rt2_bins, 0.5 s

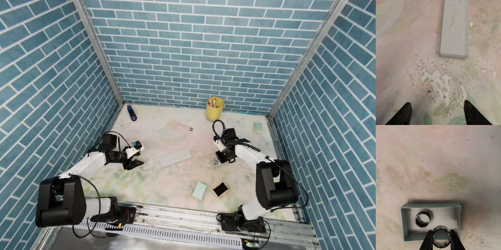R 314 -224 50, 25 14 -96, 49 -87 1, 20. L 260 227 89, 34 -61 -71, -86 -51 2, 60. Camera -122 -42 861, 64 2 -77, 5 -100 2

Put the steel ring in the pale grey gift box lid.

0 128 127 128 128 128 128 255 128 128 128 128 128 128 92
